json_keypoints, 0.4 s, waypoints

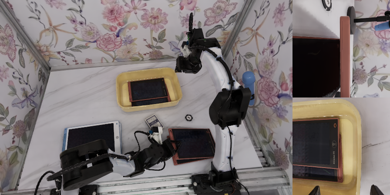R 492 -223 187, 34 23 -91, 3 -97 -23, 50. L 165 -164 73, 44 -84 -31, 3 -33 94, 5. Camera -84 -14 847, 55 -3 -84, -8 -100 -2
{"right": {"points": [451.1, -250.8, 296.0, 491.3, -189.3, 194.8, 493.3, -257.4, 178.5]}, "left": {"points": [111.7, -62.8, 110.1, 165.2, -167.8, 84.3, 164.4, -159.5, 60.9]}}

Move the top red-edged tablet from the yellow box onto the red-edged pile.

{"right": {"points": [451.0, -250.8, 295.9, 491.3, -189.3, 194.8, 493.3, -257.5, 178.5]}, "left": {"points": [111.7, -64.5, 112.1, 164.8, -176.6, 102.2, 162.9, -152.9, 41.1]}}
